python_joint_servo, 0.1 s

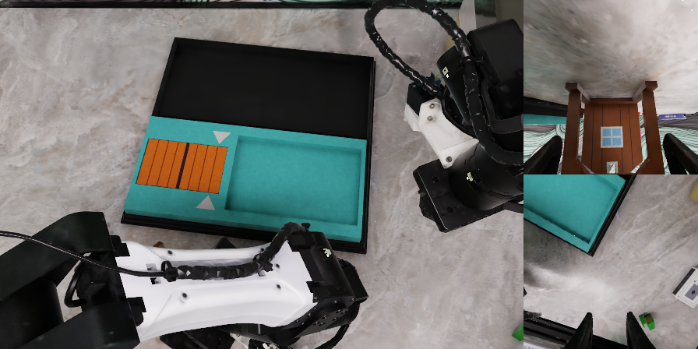R joints 22 78 72 -70 0 0, 253 -199 191, 23 9 -97, 39 -92 1, 30. L joints -67 123 81 -81 -32 41, 186 89 58, 32 62 -72, -89 46 0, 92. Camera -24 -11 731, 50 1 -87, 1 -100 -1
right.servo_j([0.381, 1.366, 1.260, -1.221, -0.001, -0.006])
right.gripper.move(0.030)
left.servo_j([-1.170, 2.144, 1.422, -1.419, -0.553, 0.711])
left.gripper.move(0.092)

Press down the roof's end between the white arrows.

left.servo_j([-1.176, 2.148, 1.427, -1.443, -0.573, 0.702])
